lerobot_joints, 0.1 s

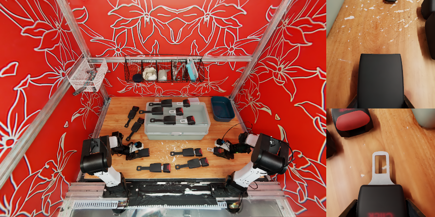R joints -28 96 40 -46 -38 -106, 224 -307 17, 17 62 -77, 96 -28 -1, 53. L joints 12 94 34 -36 49 99, 213 219 19, 8 -76 -64, -99 -11 1, 48. Camera -129 66 887, 65 0 -76, 0 -100 0
{"right_j1.pos": -27.9, "right_j2.pos": 95.5, "right_j3.pos": 40.5, "right_j4.pos": -46.1, "right_j5.pos": -38.5, "right_j6.pos": -106.1, "right_grip.pos": 54, "left_j1.pos": 12.3, "left_j2.pos": 94.0, "left_j3.pos": 33.8, "left_j4.pos": -36.2, "left_j5.pos": 49.2, "left_j6.pos": 99.0, "left_grip.pos": 49}

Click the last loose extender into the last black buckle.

{"right_j1.pos": -27.9, "right_j2.pos": 95.5, "right_j3.pos": 40.5, "right_j4.pos": -46.1, "right_j5.pos": -38.5, "right_j6.pos": -105.9, "right_grip.pos": 12, "left_j1.pos": 12.3, "left_j2.pos": 94.0, "left_j3.pos": 33.6, "left_j4.pos": -36.0, "left_j5.pos": 49.4, "left_j6.pos": 99.0, "left_grip.pos": 5}
